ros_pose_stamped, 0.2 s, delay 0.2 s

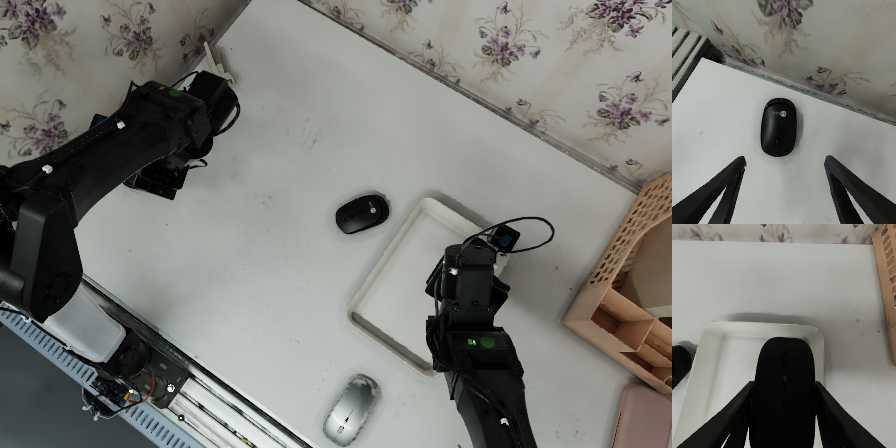R 427 -88 81, 64 2 -77, 4 -100 1, 57. L 289 452 83, -19 57 -80, 94 35 3, 81. Camera 201 23 809, 22 15 -96, 55 -83 0
right_pose: {position: {x: 0.4271, y: -0.0876, z: 0.0814}, orientation: {x: -0.941, y: -0.018, z: -0.338, w: 0.004}}
right_gripper: {position: 0.0571}
left_pose: {position: {x: 0.2889, y: 0.4517, z: 0.0833}, orientation: {x: -0.536, y: -0.783, z: -0.191, w: 0.251}}
left_gripper: {position: 0.0809}

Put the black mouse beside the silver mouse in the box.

right_pose: {position: {x: 0.4271, y: -0.0877, z: 0.0815}, orientation: {x: -0.941, y: -0.018, z: -0.338, w: 0.004}}
right_gripper: {position: 0.0467}
left_pose: {position: {x: 0.2839, y: 0.4520, z: 0.0828}, orientation: {x: -0.536, y: -0.783, z: -0.183, w: 0.258}}
left_gripper: {position: 0.0816}
